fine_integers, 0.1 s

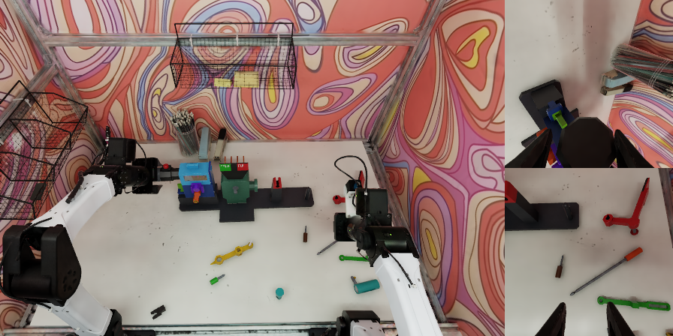R 256 -309 183, 61 0 -79, -1 -100 -1, 38. L 445 241 159, 61 -24 -76, 78 1 62, 60. Camera -129 -56 880, 64 0 -77, -1 -100 0
25639,-30868,18297,-29677,162,-10089,3834,44504,24140,15913,18101,16798,3943,5979

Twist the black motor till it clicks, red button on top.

25623,-30856,18292,-29660,184,-10097,3819,44699,24109,16030,18053,16787,4058,5950
